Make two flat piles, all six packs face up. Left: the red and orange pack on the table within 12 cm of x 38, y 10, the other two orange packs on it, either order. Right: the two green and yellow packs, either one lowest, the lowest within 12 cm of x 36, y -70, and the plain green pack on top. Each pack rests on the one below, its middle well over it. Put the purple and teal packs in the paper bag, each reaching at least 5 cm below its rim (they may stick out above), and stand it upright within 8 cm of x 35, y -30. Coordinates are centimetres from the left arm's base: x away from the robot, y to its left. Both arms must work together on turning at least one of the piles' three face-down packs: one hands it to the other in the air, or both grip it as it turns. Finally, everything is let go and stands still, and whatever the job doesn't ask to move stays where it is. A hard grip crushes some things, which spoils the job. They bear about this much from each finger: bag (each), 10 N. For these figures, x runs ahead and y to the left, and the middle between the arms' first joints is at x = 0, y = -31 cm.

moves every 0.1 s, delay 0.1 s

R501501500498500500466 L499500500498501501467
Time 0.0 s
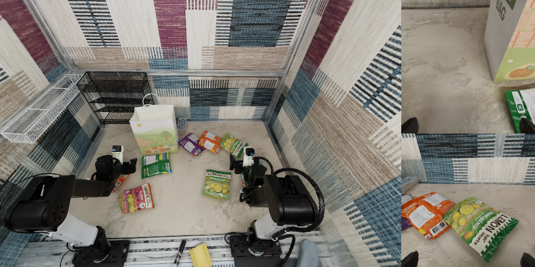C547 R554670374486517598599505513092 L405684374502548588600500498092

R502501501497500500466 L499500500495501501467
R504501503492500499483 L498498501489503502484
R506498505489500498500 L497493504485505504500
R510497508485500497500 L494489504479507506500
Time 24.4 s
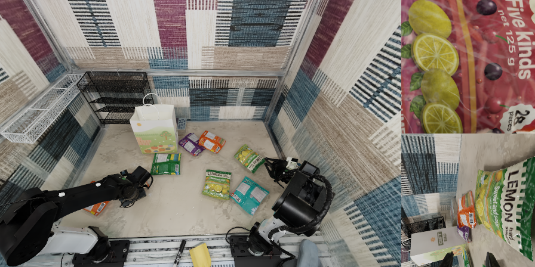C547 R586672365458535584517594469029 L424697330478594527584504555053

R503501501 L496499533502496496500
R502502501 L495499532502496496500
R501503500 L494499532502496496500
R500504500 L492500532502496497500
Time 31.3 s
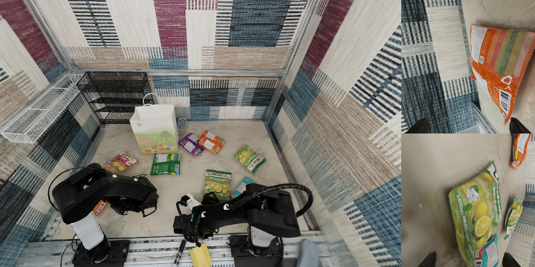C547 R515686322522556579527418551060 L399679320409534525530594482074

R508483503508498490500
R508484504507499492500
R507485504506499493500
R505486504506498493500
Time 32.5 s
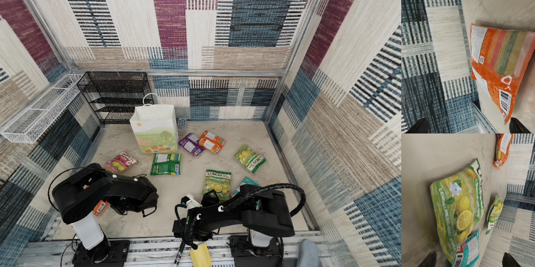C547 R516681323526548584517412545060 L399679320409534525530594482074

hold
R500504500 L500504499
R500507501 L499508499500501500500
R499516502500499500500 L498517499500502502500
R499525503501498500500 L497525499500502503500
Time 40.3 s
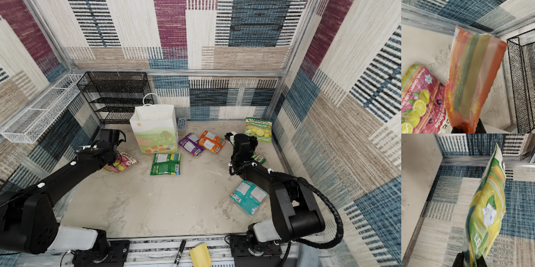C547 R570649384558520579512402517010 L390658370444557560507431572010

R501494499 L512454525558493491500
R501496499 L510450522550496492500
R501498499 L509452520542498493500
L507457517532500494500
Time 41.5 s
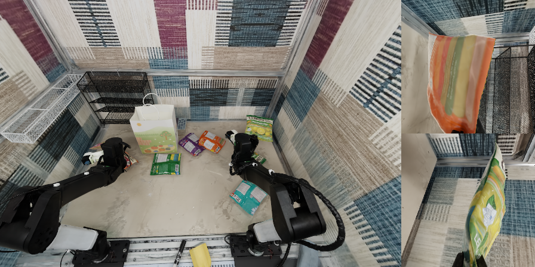C547 R570647384558518579512402513010 L392652376438524575496404527009

R500502500 L504485504507503499500
R500502500 L502487503506502499500
R500502500 L501491501504501500500
R500502500 L500495500
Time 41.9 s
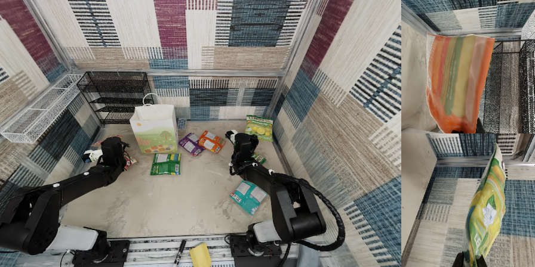C547 R570647384558518579512402513010 L393648377441520578495402521009

R500502500
R500502500
R500502500 L499502499
R500502500 L499502499
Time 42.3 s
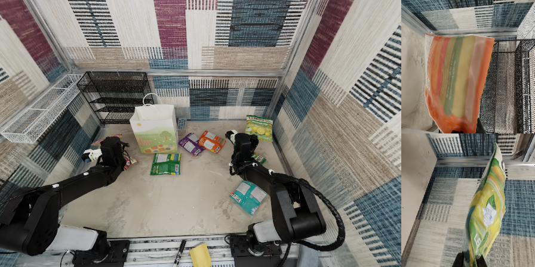C547 R570647384558518579512402513010 L393647378441518579495402519009

hold
hold
hold
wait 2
R500505499499500500500 L499507500
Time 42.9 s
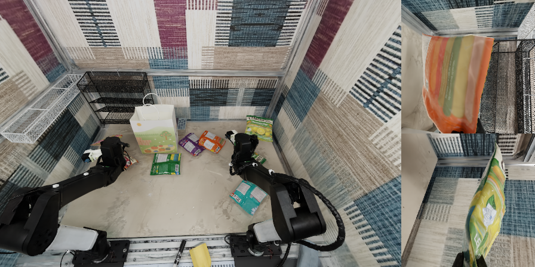C547 R570647384558518579512402514010 L393647377441518579495402520009

R499509498498501500500 L499513501499501500500
R499520495494501501500 L499526501499503501500
R499531492491502502500 L501537503499504502500
R499545488487502503500 L504542500499504502500
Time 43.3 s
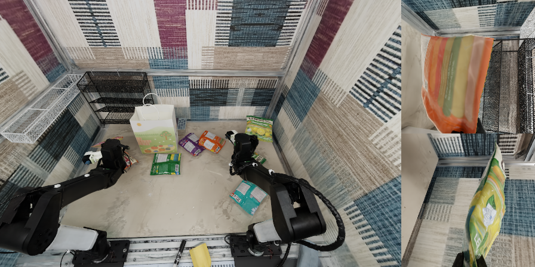C547 R570648384558520579514402514010 L394651376443519580496402520009

R499557484485503503500 L505539497500503502500
R499566481482503503500 L507528492503502500500
R498569480481503503500 L509522490505501500500
R496563480483502503500 L511522489505500499500
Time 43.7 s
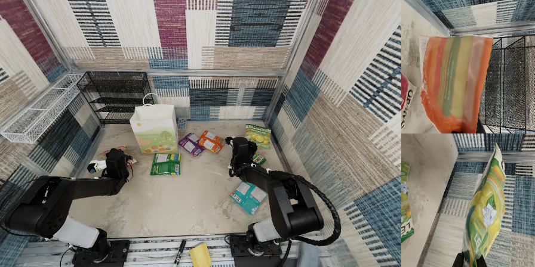C547 R570660381559531575518405525010 L394665373445521581499403524009

R495558481485502502500 L510524487504499499500
R495551481489501501500 L507525486503498499500
R494546482492501500500 L506526485503497499500
R495538483495501500500 L506530485
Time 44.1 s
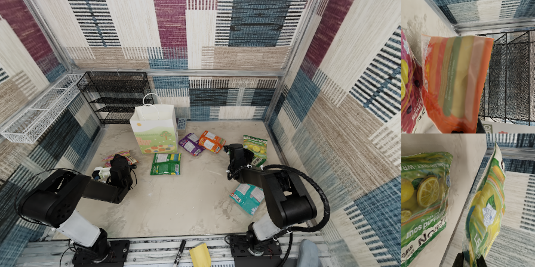C547 R569675377559541569522409536010 L398672369446518582499402520009

R495530487 L505532485
R497520490 L504531487
R498515491 L503531489497499500500
R499511492 L502531490496499500500
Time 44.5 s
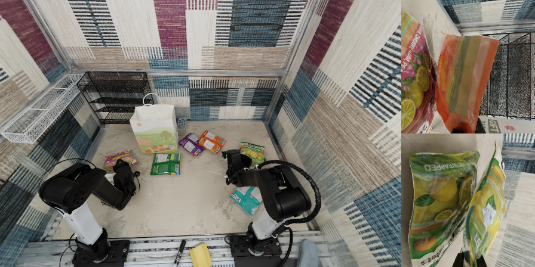C547 R568682374558544568523411538010 L400677366445515582498401517009

R500509493499501497500 L502530490495499500500
R501509492498501497500 L501528491494499501500
R502510491498501496500 L501526492493499501500
R502510491497501496500 L500523493493499502500
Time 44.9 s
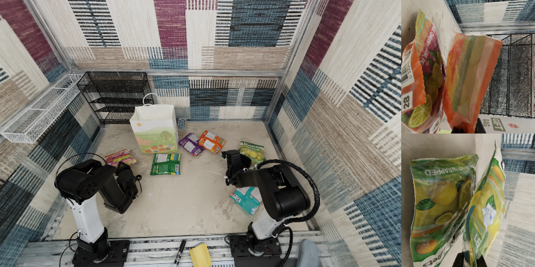C547 R567682375557543569524410536010 L401680364445513583497401514010

R502510491497501496500 L499521494492499502500
R502508493497501496500 L499521494492500502500
R502504495498501497500 L499521494492500502500
R502503496498501498500 L499521494492500502500
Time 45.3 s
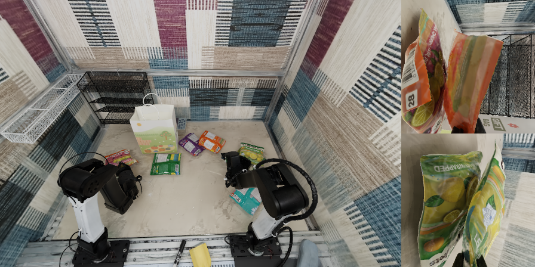C547 R567684373558543569523410537010 L401681364445513582497401513010

R502503497497500498500 L499519495492500502500
R501503497 L499515496493500502500
R501503498 L499512497494499502500
R500503498 L499510497495500502500
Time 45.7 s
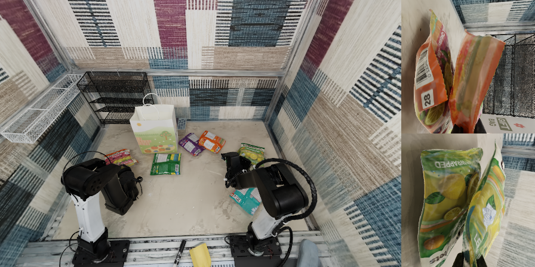C547 R568684373559542568522410537010 L402683363445515582497401516010

R500503498 L499509498495500502500
R500503498 L499506498497500501500
R500503498 L499504499
R500503498 L499502499
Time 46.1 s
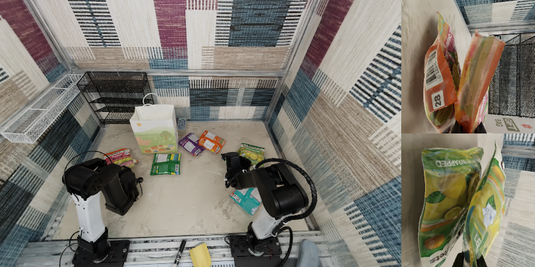C547 R568684373559542568521410537010 L401685363445517582498402519010

R500502499
R500502499
R500502499
hold
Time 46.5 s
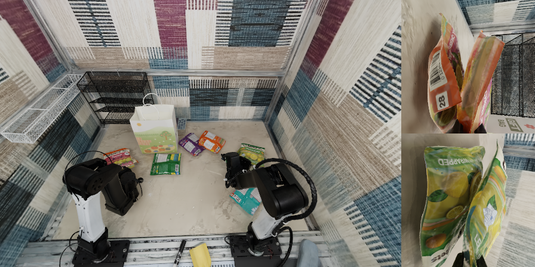C547 R568684373560543568521410538010 L401686362445518581499402521010

L500498501
L501498501
L501498501
L501498501
hold
L500498501
L501498501
hold
R499498500 L501498501501500500520
R499496500 L500498501501500500520
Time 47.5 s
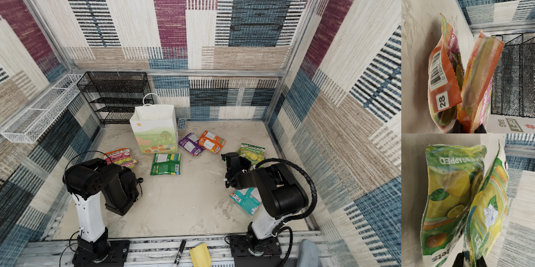C547 R568685372560543568521410539010 L401686362445518581499402521014

R498491500 L500496502501500499511
R496484502 L501493502
R492483503503500501500 L503493499
R489482506505500502500 L505491496503500499500
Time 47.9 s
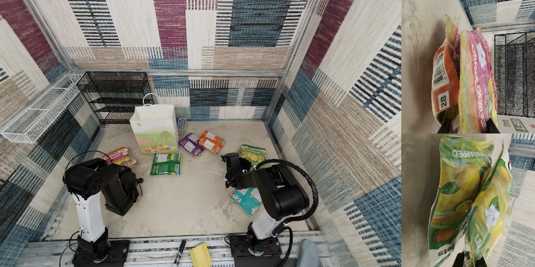C547 R568686371560545566520412543010 L401687362445520581499403523029

R489486508506501502500 L509490488503499499500
R490489509507502503500 L513489483504499499500
R493493509508502503500 L511479482505498499500
R495497509507502503500 L506471484505496499500
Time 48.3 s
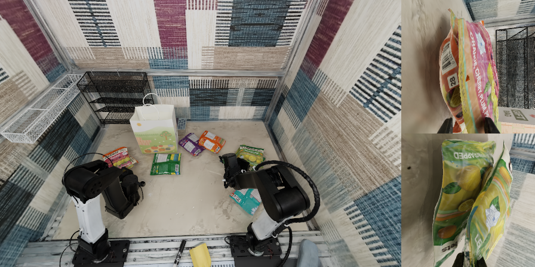C547 R566685370560546566519412544010 L405687358447521582501403525029

R496497510507502503500 L502458488505495498500
R496497509507501503500 L500453490503495499500
R496495509507501503500 L498459490500496501500
R496494509506501503500 L498467491497496503500
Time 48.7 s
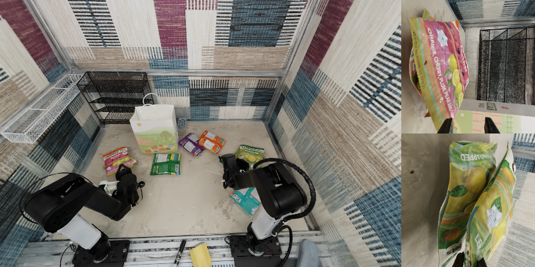C547 R566687370560545566519412543010 L408673355447516583497401517029

R496494508506501503500 L499480494495497504500
R496494507506501503500 L499486495495497503500
R496494508506500503500 L498492497497497502500
R496494507505500503500 L499494498
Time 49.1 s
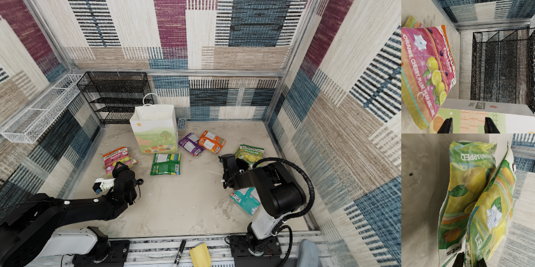C547 R565687371561545566519411542010 L408667354446518582499402521029

R497494507505500502500 L499493500
R497494506504500502500 L500490501503498499500
R497494506504500502500 L500488501504498499500
R498494505503500501500 L500488501504498499500
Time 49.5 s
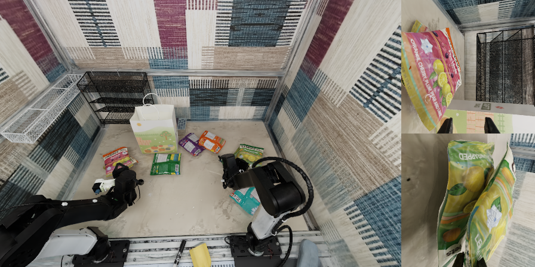C547 R565687371560544567520411540010 L407668353446520582500403524029

R499495504 L500488501504498499500
R499496503 L500491501503498499500
R500498501 L500495500
L500499500
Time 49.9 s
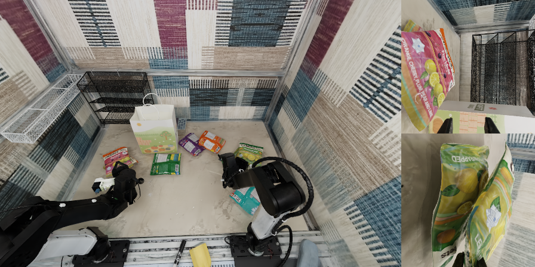C547 R564686372560543568521410538010 L408665353444518581499402521029

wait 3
R500496499
R500493499
R501482499
R501472499
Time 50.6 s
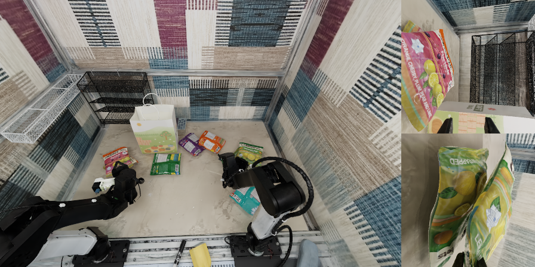C547 R564685373560543568521410538010 L407665353444518581499402521029

R500468501
R499472501
R497490501496500499500
R497503500495500498500
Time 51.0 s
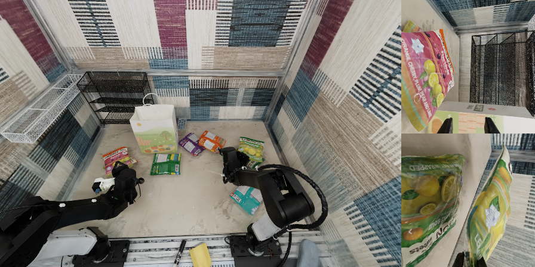C547 R563675375559541570523409535010 L407665353444518581499402521029

R498516499495500498500
R500526498496501499500
R502527498497501499500
R502523497
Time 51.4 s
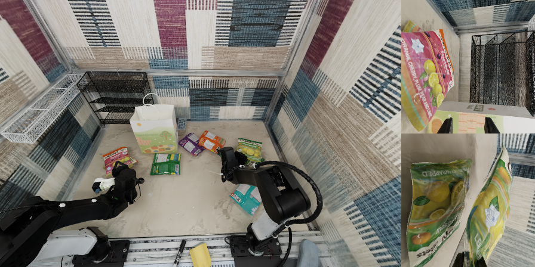C547 R562679376559543568521410539010 L407665353444518581499402521029

R503516496
R503513495
R503510495
R503508494
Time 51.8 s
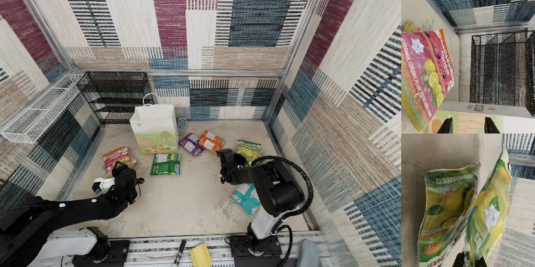C547 R562683376559543569521410538010 L407665353444518581499402521029

R504508493
R504509492
R504509492
R504509492
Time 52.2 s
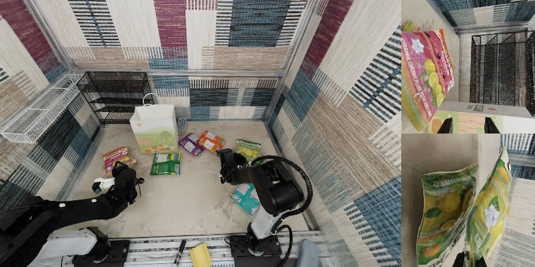C547 R562683377559542569522410537010 L407665353444518581499402521029

R504508493
R503505496
R502502498
R501501499
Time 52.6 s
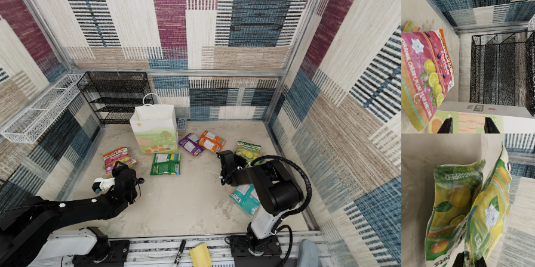C547 R562684375559543568521410538010 L407665353444518581499402521029

hold
hold
hold
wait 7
R501500499500501499520
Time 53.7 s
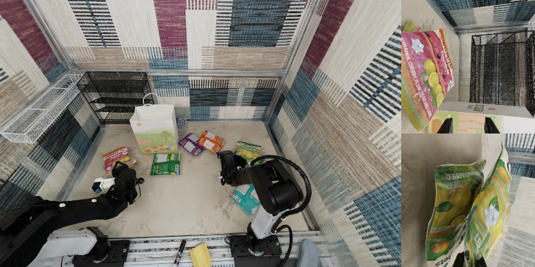C547 R562685375559543568522410538010 L407665353444518581499402521029

R501499499500500499520
R500499500500500500511
hold
R497499498
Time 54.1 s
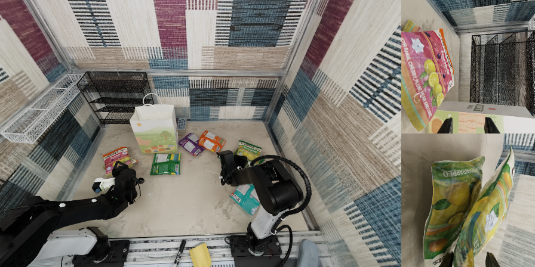C547 R563684375560542568521410538029 L408665353444518581499402521029

R495498496
R490499490
R485499484
R485492481
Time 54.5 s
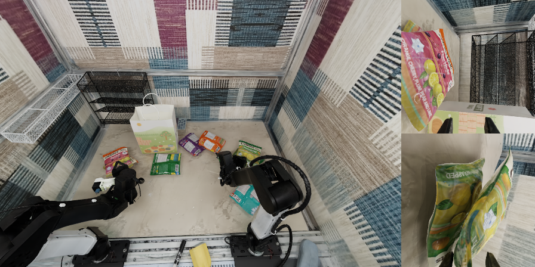C547 R561684374560542568521410537029 L408665353444518581499402521029

R487483481
R493467484
R495457487
R496452491
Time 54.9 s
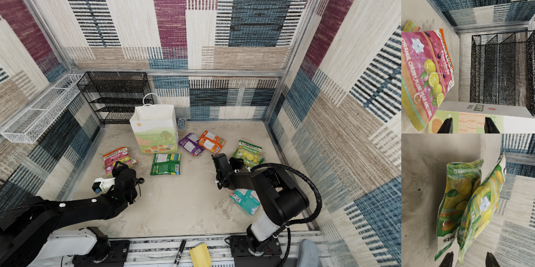C547 R557679369559542569521410537029 L408665353444518581499402521029

R496453493
R499468492496500499500
R501480491495500498500
R501490492495500499500
